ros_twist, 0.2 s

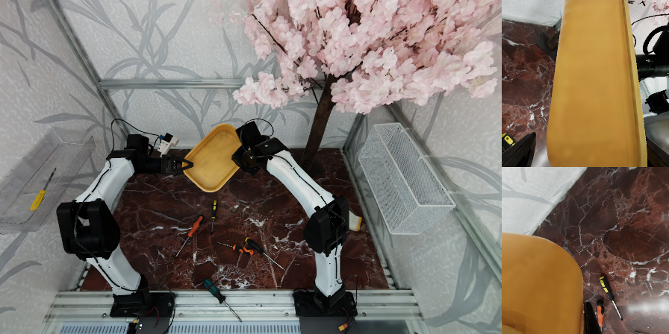R 425 -20 251, 50 36 -79, -41 -70 -58, 2. L 391 163 276, 15 -96 -22, -53 -27 80, 94. Camera -125 -60 888, 64 0 -77, 0 -100 0

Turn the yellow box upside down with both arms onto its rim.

right_twist: {linear: {x: 0.000, y: 0.000, z: 0.000}, angular: {x: 0.00, y: 0.00, z: 0.00}}
right_gripper: {position: 0.000}
left_twist: {linear: {x: -0.002, y: 0.000, z: 0.002}, angular: {x: 0.00, y: 0.00, z: 0.00}}
left_gripper: {position: 0.095}
